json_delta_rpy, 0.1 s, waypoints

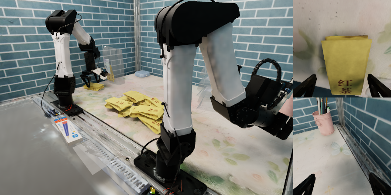R 347 -468 96, 89 -26 -37, -31 -95 -10, 92. L 246 466 35, 3 0 -100, -94 -33 -3, 90. Camera -292 -502 377, 67 63 -39, 68 -73 0

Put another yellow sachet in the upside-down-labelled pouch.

{"right": {"position": {"x": -0.2, "y": 0.4, "z": -0.4}, "rotation": {"roll": -0.3, "pitch": 0.5, "yaw": 0.4}}, "left": {"position": {"x": -6.6, "y": -6.0, "z": -2.8}, "rotation": {"roll": -1.1, "pitch": 1.8, "yaw": 0.1}, "grip": 0.98}}
